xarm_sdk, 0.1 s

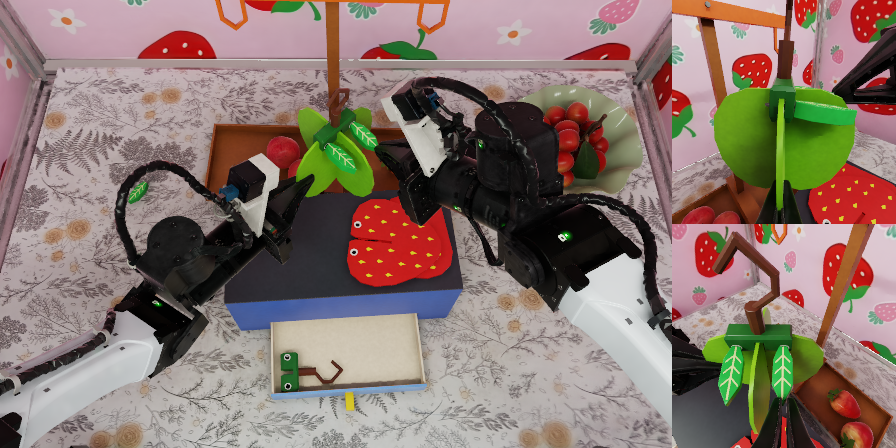R 364 -59 306, 63 65 -42, 72 -70 1, 6. L 353 42 254, 72 -70 2, -70 -72 0, 3. Camera 5 -6 867, 43 1 -90, 0 -100 -1
right.set_servo_cartesian([363.9, -59.0, 306.1, 179.2, -65.0, 46.5])
right.set_gripper_position(51)
left.set_servo_cartesian([352.9, 41.9, 253.8, 9.5, -89.1, 126.4])
left.set_gripper_position(24)

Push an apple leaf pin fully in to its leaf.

right.set_servo_cartesian([337.2, -82.2, 304.1, 178.6, -64.7, 47.0])
right.set_gripper_position(41)
left.set_servo_cartesian([350.6, 39.2, 253.8, 9.3, -89.0, 126.1])
left.set_gripper_position(0)
